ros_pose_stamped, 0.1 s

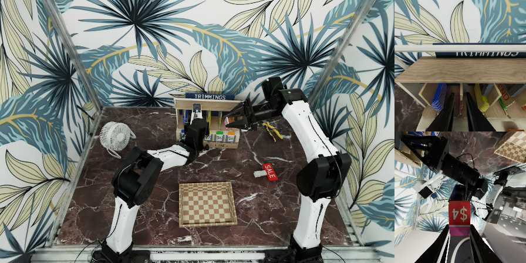R 384 -67 315, -8 95 -29, -96 -15 -24, 30. L 531 39 170, 98 -4 -20, -4 -100 1, 18. Camera -115 58 879, 62 -2 -78, -1 -100 2
right_pose: {position: {x: 0.3837, y: -0.0669, z: 0.3149}, orientation: {x: -0.654, y: 0.465, z: 0.384, w: 0.457}}
right_gripper: {position: 0.0305}
left_pose: {position: {x: 0.5314, y: 0.0387, z: 0.1702}, orientation: {x: 0.775, y: -0.014, z: 0.632, w: 0.015}}
left_gripper: {position: 0.0182}

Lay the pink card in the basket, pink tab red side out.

right_pose: {position: {x: 0.3837, y: -0.0669, z: 0.3148}, orientation: {x: -0.654, y: 0.465, z: 0.384, w: 0.456}}
right_gripper: {position: 0.0201}
left_pose: {position: {x: 0.5312, y: 0.0386, z: 0.1698}, orientation: {x: 0.775, y: -0.014, z: 0.632, w: 0.015}}
left_gripper: {position: 0.0130}
